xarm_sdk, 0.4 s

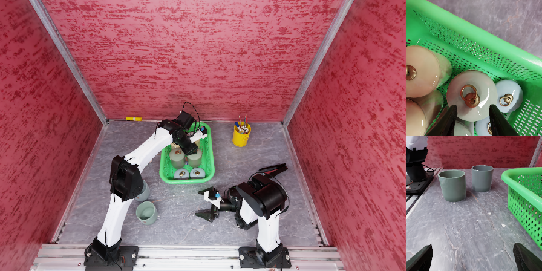R 197 -42 66, 11 98 -19, 99 -11 1, 88. L 446 -3 134, 21 -35 -91, -86 -51 0, 38. Camera -96 -51 923, 62 0 -78, 1 -100 1
right.set_servo_cartesian([197.4, -41.9, 66.4, 178.2, -78.8, 85.5])
right.set_gripper_position(842)
left.set_servo_cartesian([445.5, -2.9, 133.8, 179.9, -24.2, -59.4])
left.set_gripper_position(360)

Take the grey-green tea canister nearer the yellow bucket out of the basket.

right.set_servo_cartesian([187.9, -44.4, 60.2, 184.2, -77.8, 81.1])
right.set_gripper_position(850)
left.set_servo_cartesian([443.7, -2.1, 131.8, 179.7, -23.7, -59.5])
left.set_gripper_position(364)
